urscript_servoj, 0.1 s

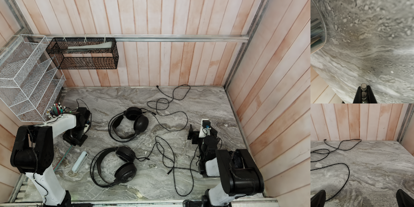R joints 1 89 10 68 3 0, 361 -312 107, 98 -5 -20, -5 -100 1, 94. L joints -4 107 66 -53 -26 15, 314 358 28, -4 44 -90, -35 -84 -40, 7. Camera -115 -65 889, 63 -2 -78, -2 -100 1
servoj([0.0107, 1.5582, 0.1827, 1.1877, 0.0610, -0.0075]) # right
rq_move(0) # right
servoj([-0.0750, 1.8745, 1.1570, -0.9224, -0.4489, 0.2684]) # left
rq_move(237) # left

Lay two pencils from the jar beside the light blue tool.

servoj([-0.0702, 1.8912, 1.1550, -0.9455, -0.4249, 0.2573]) # left
rq_move(246) # left
